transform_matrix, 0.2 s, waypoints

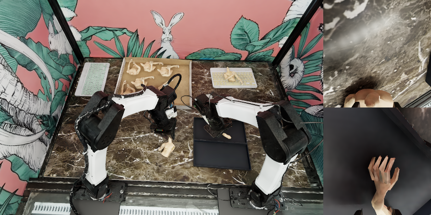R 272 -197 32, 9 -38 -92, 59 -72 36, 27. L 227 36 51, -30 -35 -89, -24 -87 42, 32. Camera -119 46 831, 54 3 -84, 5 -100 -1
right matrix: 0.803 0.589 0.094 0.272 0.575 -0.722 -0.384 -0.197 -0.158 0.362 -0.918 0.032; gripper: 0.027
left matrix: 0.923 -0.243 -0.298 0.227 -0.341 -0.874 -0.346 0.036 -0.176 0.421 -0.890 0.051; gripper: 0.032

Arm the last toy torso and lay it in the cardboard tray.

right matrix: 0.798 0.591 0.120 0.278 0.586 -0.711 -0.389 -0.200 -0.144 0.380 -0.913 0.025
left matrix: 0.926 -0.221 -0.307 0.224 -0.324 -0.883 -0.339 0.035 -0.196 0.413 -0.889 0.037
